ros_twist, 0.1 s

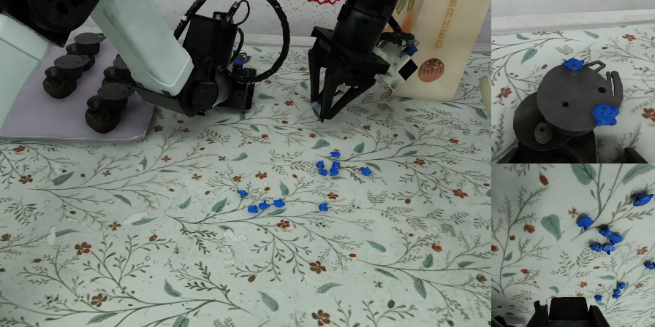R 367 -85 91, -11 27 -96, -95 -32 1, 29. L 547 59 14, 88 -17 -45, -19 -98 0, 73. Camera -141 37 413, 76 -2 -65, -1 -100 3

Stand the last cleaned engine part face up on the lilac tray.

right_twist: {linear: {x: 0.000, y: 0.000, z: 0.000}, angular: {x: 0.00, y: 0.00, z: 0.00}}
right_gripper: {position: 0.000}
left_twist: {linear: {x: 0.000, y: 0.000, z: 0.000}, angular: {x: 0.00, y: 0.00, z: 0.00}}
left_gripper: {position: 0.073}
